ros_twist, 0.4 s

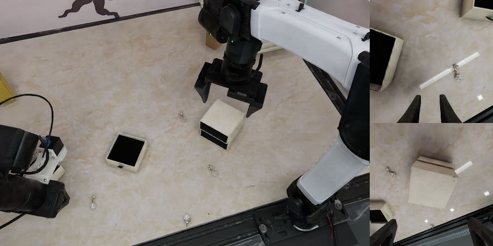R 247 -209 139, -6 9 -99, -61 -79 -4, 93. L 173 185 56, 18 -23 -96, -49 -87 12, 27. Camera -107 -4 700, 50 -16 -85, -29 -96 0

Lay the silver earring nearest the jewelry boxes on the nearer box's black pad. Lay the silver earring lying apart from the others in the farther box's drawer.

right_twist: {linear: {x: -0.096, y: 0.057, z: -0.052}, angular: {x: -0.01, y: -0.07, z: 0.69}}
right_gripper: {position: 0.093}
left_twist: {linear: {x: -0.036, y: -0.093, z: -0.004}, angular: {x: 0.22, y: 0.37, z: 0.31}}
left_gripper: {position: 0.028}
